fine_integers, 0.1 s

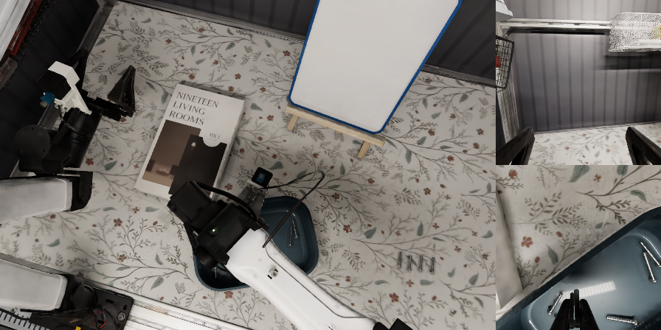R 241 31 66, 34 -6 -94, -22 -97 -2, 8. L 421 338 229, 96 -13 26, -13 -99 -2, 90. Camera 136 -5 750, 31 8 -95, 27 -96 0
24125,3103,6595,30502,-3508,5490,837,42118,33845,22941,18532,-1472,24234,8960

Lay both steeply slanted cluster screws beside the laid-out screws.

24428,-4281,10582,30632,-2587,5579,348,42116,33858,22963,18527,-1469,24244,8960
